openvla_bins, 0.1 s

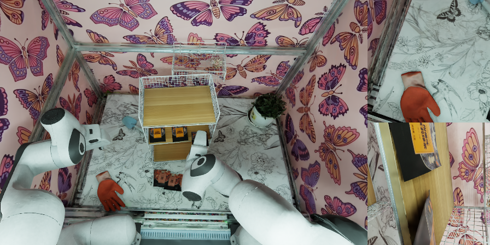R 72 85 933, 16 -61 78, 9 -78 -62, 4. L -393 117 864, -1 49 87, 95 -27 16, 78. Camera 1133, 1 -49 -87

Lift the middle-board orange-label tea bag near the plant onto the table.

128 128 128 128 128 128 0 128 128 128 128 128 128 255
